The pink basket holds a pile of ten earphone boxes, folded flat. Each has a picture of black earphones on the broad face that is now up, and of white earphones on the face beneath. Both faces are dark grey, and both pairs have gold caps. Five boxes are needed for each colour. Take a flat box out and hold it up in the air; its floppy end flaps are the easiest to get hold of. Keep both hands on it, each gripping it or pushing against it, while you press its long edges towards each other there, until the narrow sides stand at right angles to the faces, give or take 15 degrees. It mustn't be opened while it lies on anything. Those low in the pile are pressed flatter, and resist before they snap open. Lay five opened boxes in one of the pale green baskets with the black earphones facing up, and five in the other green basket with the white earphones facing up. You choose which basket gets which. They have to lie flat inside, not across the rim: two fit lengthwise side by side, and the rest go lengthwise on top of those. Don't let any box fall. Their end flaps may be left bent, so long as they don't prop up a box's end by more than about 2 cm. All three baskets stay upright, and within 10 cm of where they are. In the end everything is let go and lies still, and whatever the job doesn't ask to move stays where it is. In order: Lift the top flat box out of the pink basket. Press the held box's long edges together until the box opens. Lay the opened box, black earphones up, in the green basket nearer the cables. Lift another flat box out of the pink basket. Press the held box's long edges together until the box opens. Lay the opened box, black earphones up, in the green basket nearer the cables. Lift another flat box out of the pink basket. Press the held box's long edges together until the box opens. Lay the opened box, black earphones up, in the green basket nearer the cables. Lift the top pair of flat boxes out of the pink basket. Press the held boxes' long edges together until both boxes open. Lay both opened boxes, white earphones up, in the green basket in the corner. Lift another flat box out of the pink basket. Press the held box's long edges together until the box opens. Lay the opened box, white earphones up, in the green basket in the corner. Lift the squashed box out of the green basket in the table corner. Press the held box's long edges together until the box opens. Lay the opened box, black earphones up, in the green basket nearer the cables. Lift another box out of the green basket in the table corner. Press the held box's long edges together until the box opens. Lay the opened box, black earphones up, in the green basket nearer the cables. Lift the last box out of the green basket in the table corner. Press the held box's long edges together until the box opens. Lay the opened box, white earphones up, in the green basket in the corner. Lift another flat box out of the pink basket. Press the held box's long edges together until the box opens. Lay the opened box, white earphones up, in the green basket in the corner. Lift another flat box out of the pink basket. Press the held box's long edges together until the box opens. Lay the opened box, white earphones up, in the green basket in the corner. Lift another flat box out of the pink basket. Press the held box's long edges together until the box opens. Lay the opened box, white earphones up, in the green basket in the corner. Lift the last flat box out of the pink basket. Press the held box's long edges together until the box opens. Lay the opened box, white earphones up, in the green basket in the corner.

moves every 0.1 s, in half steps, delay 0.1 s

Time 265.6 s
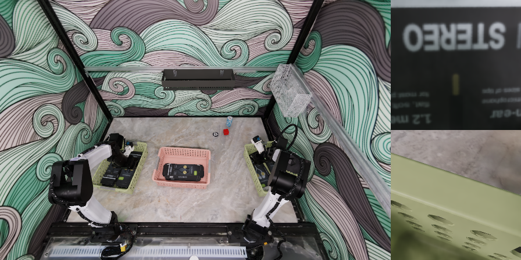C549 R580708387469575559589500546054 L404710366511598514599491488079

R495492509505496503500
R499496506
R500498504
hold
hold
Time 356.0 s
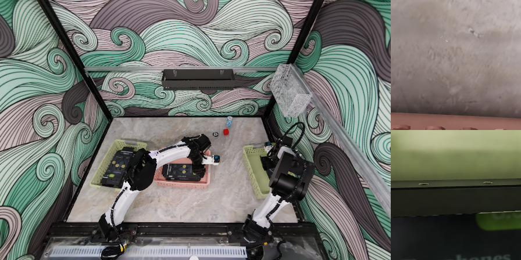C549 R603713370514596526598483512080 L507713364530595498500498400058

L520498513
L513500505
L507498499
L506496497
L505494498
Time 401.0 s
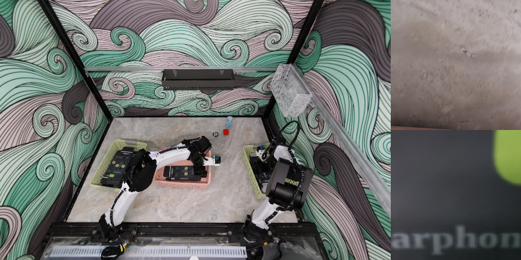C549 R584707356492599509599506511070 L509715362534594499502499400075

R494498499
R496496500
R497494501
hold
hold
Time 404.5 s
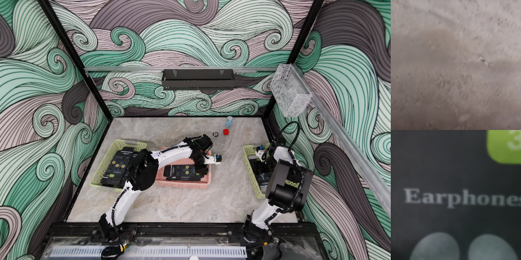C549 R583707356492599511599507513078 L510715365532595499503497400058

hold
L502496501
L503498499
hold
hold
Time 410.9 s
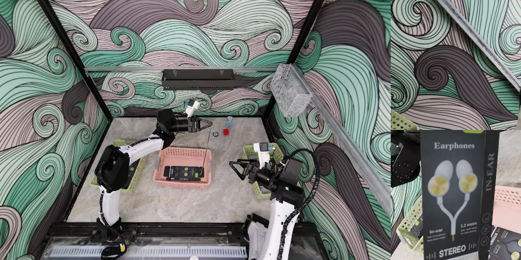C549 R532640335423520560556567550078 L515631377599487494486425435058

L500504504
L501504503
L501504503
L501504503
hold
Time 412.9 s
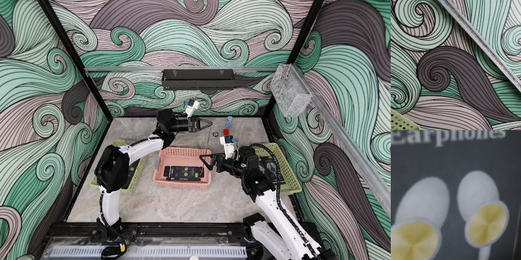C549 R506652350422528556557567547092 L516631378599487494487425435058

R501492548513510514500
R502494538512500520500
R498496524510492524500
R493488517510484528500
R488482509511482529500
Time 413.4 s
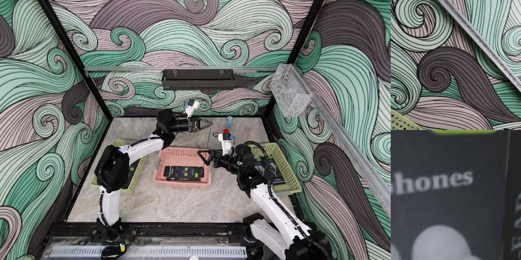C549 R504653356420520556552569550093 L516631378599487495487425435058

R488484509510480531500
R494484506510488524500
R501486507507496516500
R504488505506502510500
R507492508503504506500
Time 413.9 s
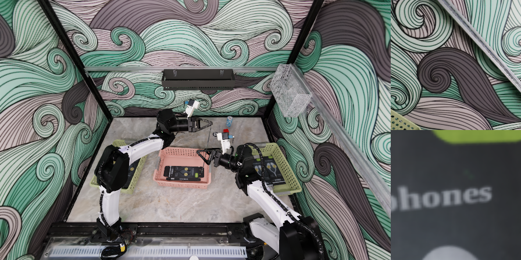C549 R501651357412507547537573557093 L516631378599487495487425435058

R507498508502504505500
R507502508
R507504508
R503504506
R503500504
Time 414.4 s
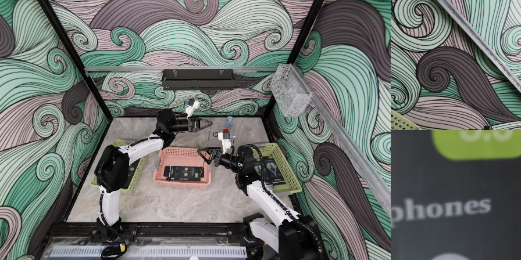C549 R502651357412505548535573558093 L516631378599487494487425435058

hold
hold
hold
R502502501500500500495
R503502499499498502495
R504502497502494505492
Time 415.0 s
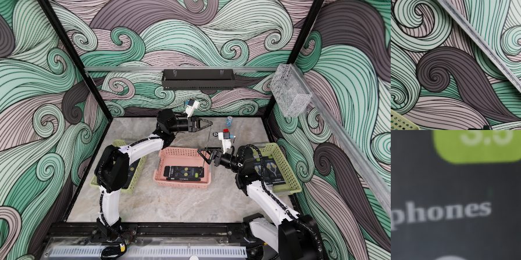C549 R502650357412504548535573559090 L516631378599487494487425435058

R506506497500492509492
R507508499499486513492
R507508499500484516492
R508510502500484516492
R510510503500484516492
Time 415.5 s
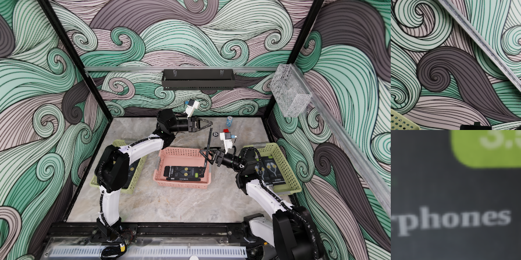C549 R503650357409496541525574563082 L516631378599487494487425435058

R508508502500486516492
R503496495505484516492
R503496495503490511492 L499496497
R504500497499494506492 L499496497
R500500496496496503492 L500496496
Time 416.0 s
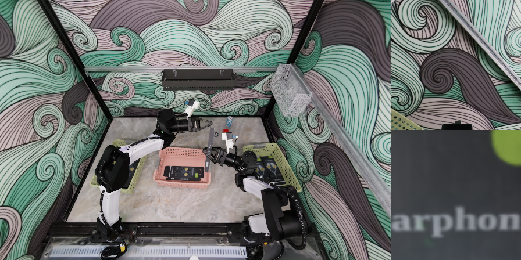C549 R504652358407487535514574566070 L516632379599487496488426434058

R498502495497496501495 L499496493
R497502494497496501495 L499496493
R497502494497496501506 L499496493
R496502495 L499496493
R496502495 L499496493
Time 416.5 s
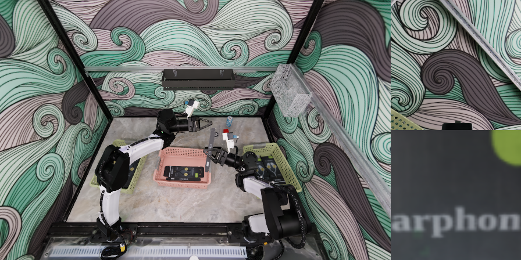C549 R505651358408486535514575565070 L516632379599487496488425435058

R497502496 L499496493
L499496493
L499496493
L499496493
L499496493
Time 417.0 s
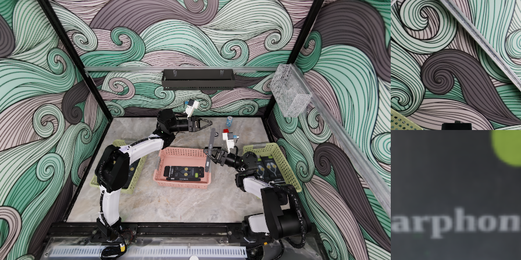C549 R505651358408486535513575565070 L516632379599487496488425435058

L498496495
L498496495
L500496496
L500496496
L499496497
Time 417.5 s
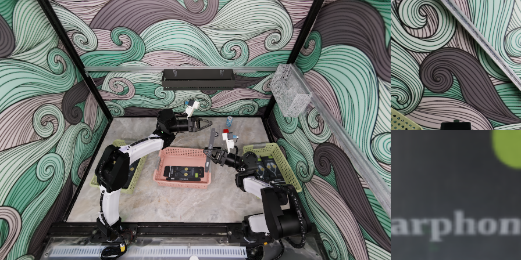C549 R505651358407486534513575565070 L516632379599488495488425435058

L499496497
L499496497
R501500503 L498494499501500498533
R501498503 L500492500501500498533
R500502500 L501492507501498498520
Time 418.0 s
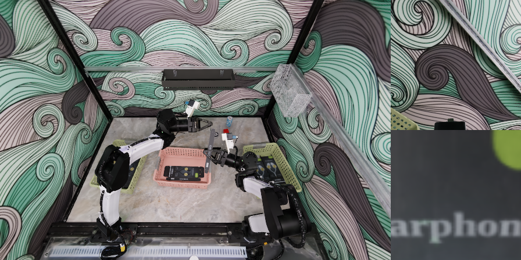C549 R504652357406487532512575565070 L516631377599487492485425436079

R499506493 L501496519500492500500
R528514490503508499500 L473504528501488503500
R559516489503512499500 L447512537503486504500
R579512530503526495500 L455528553508476511500
R587506571502542492500 L468536569514466517500
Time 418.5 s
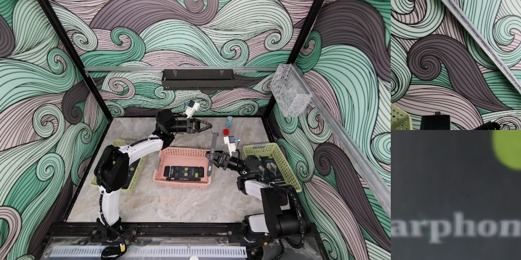C549 R509656355407488535514576563070 L513633376599488489484423438089

R585498611504554484500 L501558576520458529500
R594494641507564474500 L523590582521452544500
R612496653504572463500 L528608577525454557500
R625510649496576454500 L526624569528458570500
R635524627484572446500 L510640556529466580500
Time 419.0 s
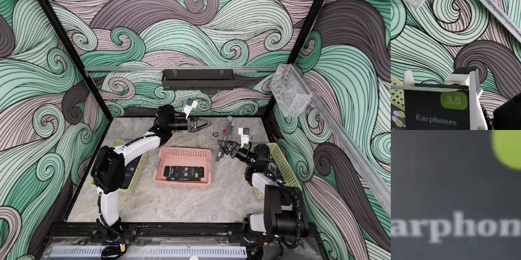C549 R526655375422497562541573555070 L514636383600502505505432427089

R641534608478568440500 L496656548529472589500
R648542580469562432500 L478674531525482599500
R652550556463556427500 L465684517524490605500
R655556526454548422500 L446684498522504608500
R657562502448540421500 L434678482522514608500
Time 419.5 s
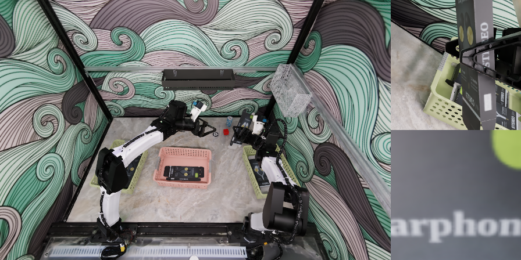C549 R553657394455527585579557523070 L516647385591538518535457417089

R652574470440528419500 L419670469520524609500
R647580444433520419500 L409664459518530608500
R636584415424508422500 L398656448513540605500
R628582397420500426500 L391650442511546604500
R614582376416488433500 L382640437506554601500
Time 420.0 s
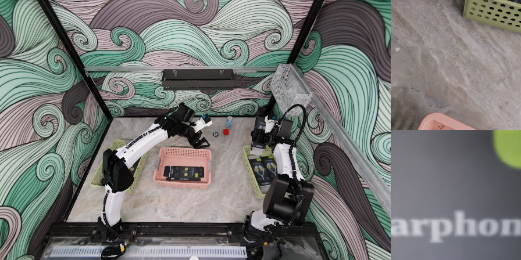C549 R580669391490567573598521494070 L508663378566574515535488407089

R606580362412480440500 L377634434502558599500
R591578347410470448500 L371622431497564597500
R579572340408464456500 L367614431494568593500
R551544379432470469500 L391590449493552574500
R528516424457476479500 L415568467492536555500
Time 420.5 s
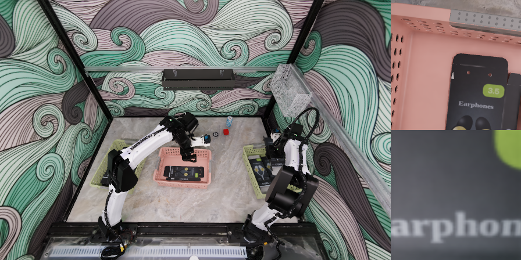C549 R598685368509594532600490501070 L494677366533594504506503400089

R514494462478484486500 L434558479490522543500
R511486481488488489500 L442554484490514535500
R508484486491492491500 L448552487489512533500
R508484490494494494500 L452552487490510531500
R506486494496496495500 L457546487489508528500
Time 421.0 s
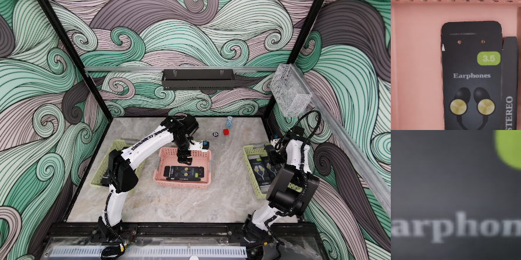C549 R601687361512597520598485510070 L489680365523597503496504400089

R503492495 L467534486491504520500
R500498496 L476514489493502512500
L486502492497500505500
L495494497
L500494500
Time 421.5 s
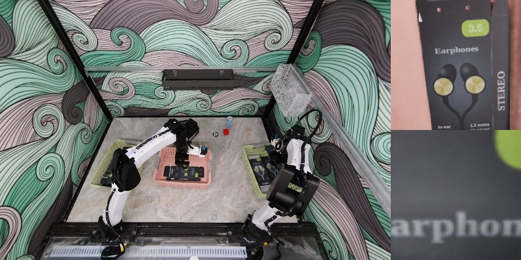C549 R601686360514597518598484512070 L485686363512599498492499400089

L502494501
L504494502
L504494502
L504494502
L504494502
L504494502
L504494502
L504494502
R507532516502500505500 L547528501500496484495
R514564528500500512500 L593560501498492467495
R519594536498500515500 L622590499496490457500
R518612533497500519500 L639602497497490452500
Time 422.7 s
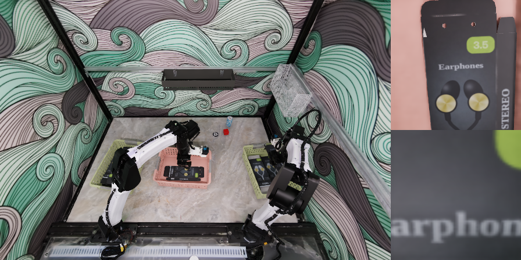C549 R602690363512597519598486512070 L489690363519598498495499400085

R514598517497500514500 L625602501500494459500
R507580504497498510500 L606602506500494468500
R502552488491498504500 L573590508501496478500
R501536473485498503500 L548576508502498485500
R501528464472500501500 L530556503501500489500
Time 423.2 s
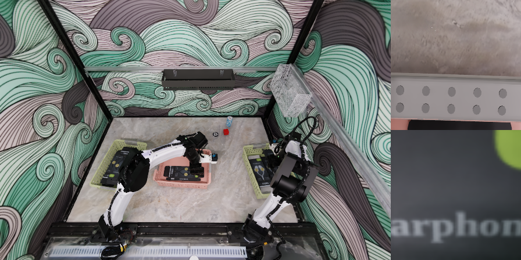C549 R605704365506599515599492511070 L505708362535594498499498400085

R501526453462502499500 L521546500499500493500
R500522454459502500500 L515540497
R501516457462502499500 L508540493
R497516464478502502500 L506536489
R494520469494502503500 L506532489
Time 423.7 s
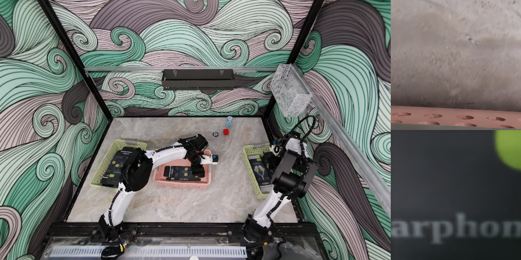C549 R606705362507600503599492512070 L507712363538593500500500400085

R494522474511500506500 L508528490
R491518479524498506500 L505526491
R493512484521496507500 L506528489
R495500502516494504500 L506526489
R499494513512494502500 L503524490
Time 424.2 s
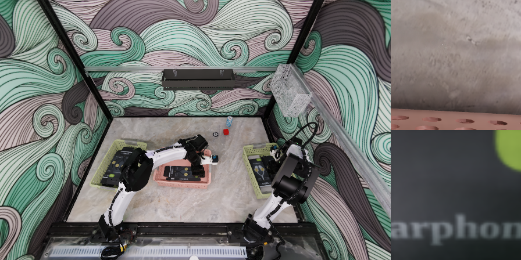C549 R605708357505600508599494510070 L508714363538592499500499400085

R498496508508496502500 L502516492
R496496503 L503506495
R496496500 L500504496
R496498498 L500504496
R497498496 L497504496
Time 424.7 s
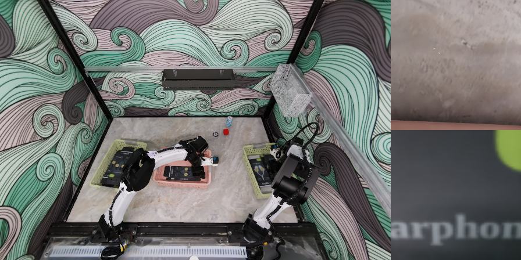C549 R605707359504599513599494511070 L508716363539592498499499400085

R497502496 L497504496
R499502497 L497504496
L497504496
L497504496
L497504496
L497504496
L497504496
L497506496
L497508496
L497506496
L497506496
L497506496
L497506496
L497506496
L497506496
L497506496
L497506496
L497506496
L497506496
L497506496
L497506496
L497506496
R500500500500500500514 L497506496499500502461
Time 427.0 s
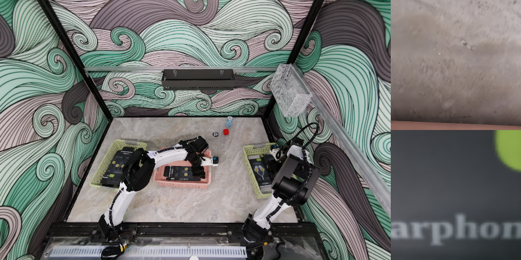C549 R605707359504599513599495512070 L508716363539592498499499400085

R500500500500500500507 L497506496499500502461
L496506495499500502479
L496504495499500502489
L496504495499500502489
L496504495499500502489
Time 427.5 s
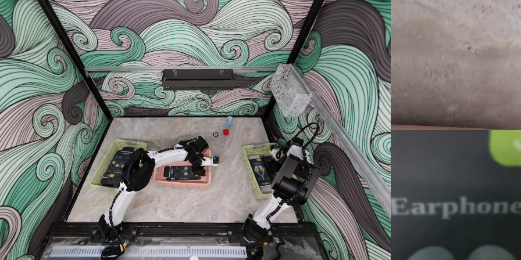C549 R605707359504599513599495512077 L509716363540592499499500400058

L496506495
L496504495
L496504495
L496504495
L496504495
L496504495
L496504495
L496504495
L496504495
L496504495
L496504495
L496504495
L496504495
L496504495
R500480500 L496476495498500495504
R500460500 L495448497498500487500
R493434501504500500500 L489400496498500474500
R486412501508502502500 L484354500500500463500
R462404495515504510500 L478302511503498449500
R441406490522506519500 L484258530512496438500
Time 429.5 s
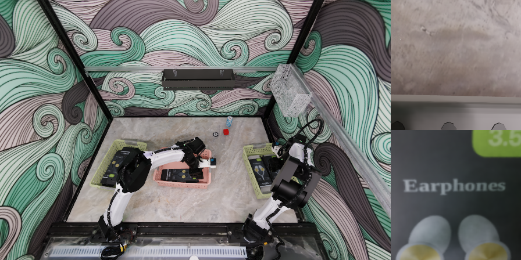C549 R605699359505599516599494512077 L505711358544589492498492400058

R419414485527506529500 L472244535514496433500
R406420484532506534500 L462252527514498433500
R393430479532506541500 L458266513511500435500
R387438477533504543500 L458272509510502437500
R387440477534502546500 L469270506510502437500
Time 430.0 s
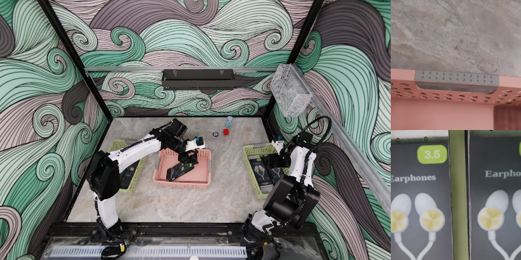C549 R592681356493593535600504508077 L498675362571570496500493400058

R389440477534502546500 L479262505512500436500
R390438476536500547500 L501274519508494436500
R388438475535498549500 L516290529503488437500
R388436479535496549500 L536330547490482440500
R390434485534494551500 L548360563482476442500
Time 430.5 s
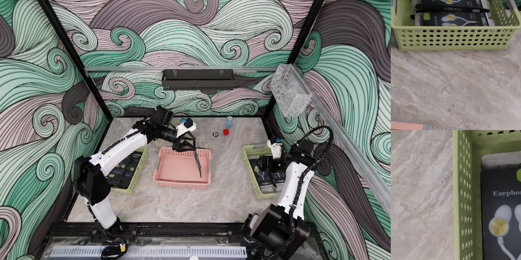C549 R573668350475579555597523511077 L498650364588546495503484401058

R389432489534490555500 L554382568473476442500
R387430490533486557500 L557402570467478443500
R386428487530480558500 L551412560462482445500
R389424482531476556500 L546408548461486442500
R395420474529472555500 L540398531463494443500
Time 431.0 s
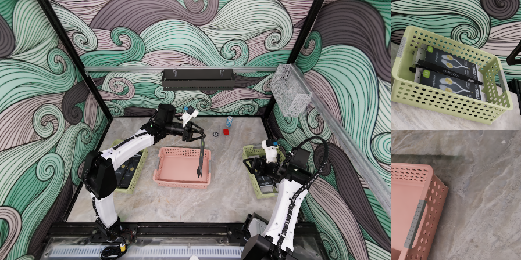C549 R554656345453556568586546522077 L508645375597523499510452413058

R398420466526470556500 L533392523464498441500
R403422456525466555500 L524392511464504441500
R406426446521462553500 L514398499463508443500
R437444461514470540500 L503404495480506454500
R461462479509478525500 L492404493499502465500
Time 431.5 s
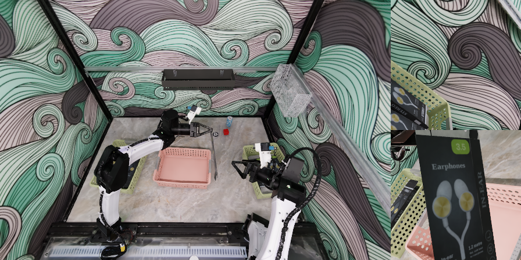C549 R536643337430529565565562543077 L517643379600500496497422437058

R484482496503488515500 L486402497513498473500
R490490501503490511500 L482408499520496477500
R494494503503492506500 L484418500521496479500
R494494503504492505500 L484422500521494482500
R496496503503494504500 L486430501520494484500
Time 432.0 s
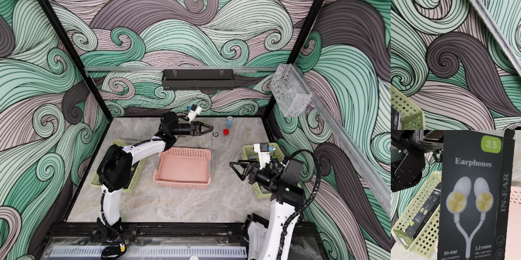C549 R533640335424522561558566548077 L517640378600492494490419442058

L487438499518496487500
L489444499516496488500
L491454500512496491500
L491466500507496495500
L494482503
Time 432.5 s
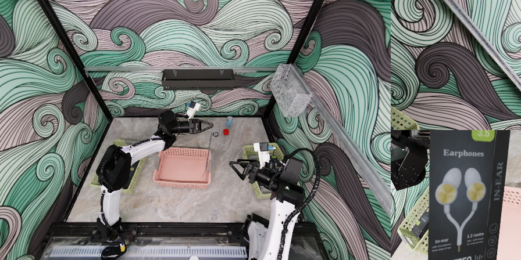C549 R532639335422520560555567550077 L517633377599487493486424436058

L497496505
L499508506
L502514505
L503514504
L503514504
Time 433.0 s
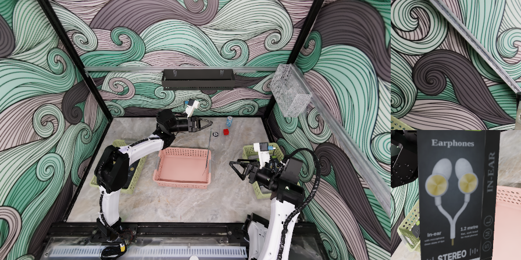C549 R532639335422520560555567550077 L516630377599485494485426435058

L503512504
L502510501
L502508501
L502508501
L502506501
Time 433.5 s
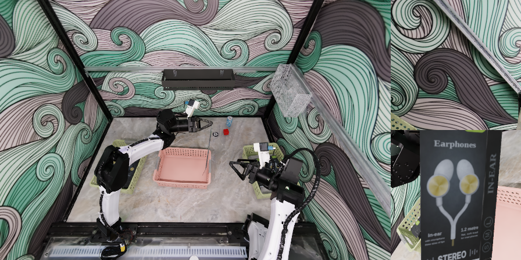C549 R532639335422520560555566550077 L516631377599486495486425435058

L502506501
R485506510498502499516 L502506501
R470510522496500498516 L502506501
R445514541496502495509 L502506501
R437506564498510495500 L502506501
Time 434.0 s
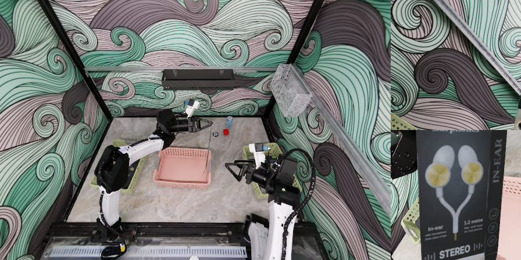C549 R528643335419522555553568551092 L516631377599486495486425435058

R433504584500518496500 L502506501
R436502599502526496500 L502506501
R449498604505532496500 L500506500
R457496602509534496500 L502504501
R474490584513530498500 L502504501
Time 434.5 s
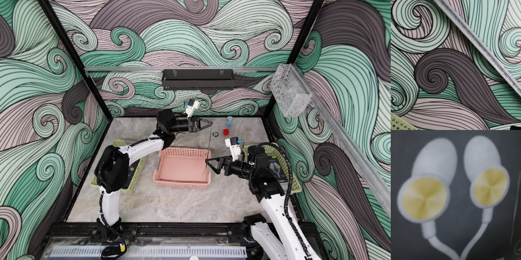C549 R510650345419532549556569547092 L516631377599486495486425435058

R484486571515524502500 L500504500
R496478553518514512500 L500504500
R498480540517504519500 L502504501
R494476527515494527500 L500506500
R491476520513488530500 L501506498
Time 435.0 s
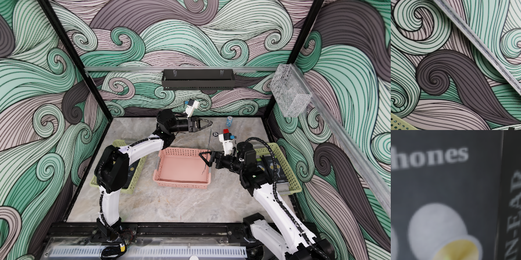C549 R506653354421530554557568546093 L516631378599486496487426434058

R490472515514484533500 L502504496
R487470511513482535500 L502502492
R492470510512490525500 L501502494
R498472508509496516500 L501500494
R502472508508502511500 L501500494
